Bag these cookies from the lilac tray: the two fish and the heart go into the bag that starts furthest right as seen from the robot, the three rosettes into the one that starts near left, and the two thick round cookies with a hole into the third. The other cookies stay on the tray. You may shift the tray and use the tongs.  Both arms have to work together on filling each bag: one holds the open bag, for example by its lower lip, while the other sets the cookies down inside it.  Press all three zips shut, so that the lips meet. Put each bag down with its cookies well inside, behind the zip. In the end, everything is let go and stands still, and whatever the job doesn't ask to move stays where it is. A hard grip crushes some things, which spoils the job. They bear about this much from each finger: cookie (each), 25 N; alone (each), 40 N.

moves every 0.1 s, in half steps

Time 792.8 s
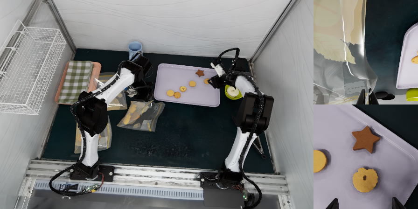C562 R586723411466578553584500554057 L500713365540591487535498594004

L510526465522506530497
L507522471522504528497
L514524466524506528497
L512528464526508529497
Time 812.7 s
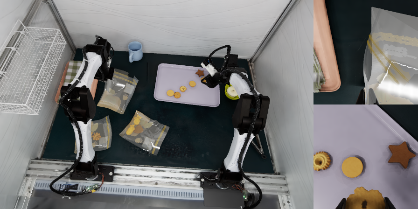C562 R571717407456579544573502569040 L438712398490599510598511486004

R432424458505472503500 L559460509512550492497
R432430456503472503500 L561460510514550493497
R432430456503472503500 L563464512516550491497
R432428456503472503500 L565468513516550491497
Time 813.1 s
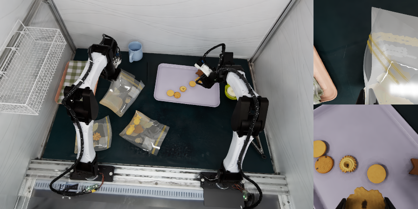C562 R561712402450579537563503578040 L447711398496599513593509463004

R433428454503472505500 L565474513517550489497
R433426452503472505500 L565480511515550489497
R433428450503472505500 L568484509513550489497
R434430448503472505500 L569486505511550488497
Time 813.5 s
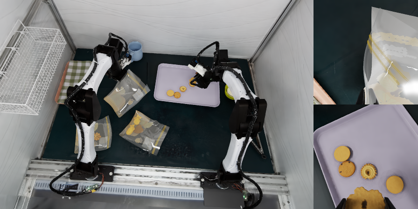C562 R552706397445578530552504586040 L456710399503599516582507443004

R434430448503472505500 L571490504511550488497
R434432446503472505500 L573492504511550486497
R437432445503472505500 L573494504509552486497
R437434443503472505500 L575498505509552488497
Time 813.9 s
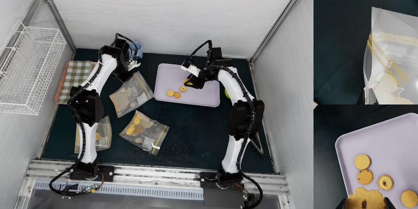C562 R542701391441578522539504592040 L466710398512598517567505426004

R438436441503472505500 L575500503507552487497
R438440437503474505500 L577508503505550487497
R439446433501476506500 L577516497501550488497
R440448429501478506500 L576518493499550487497
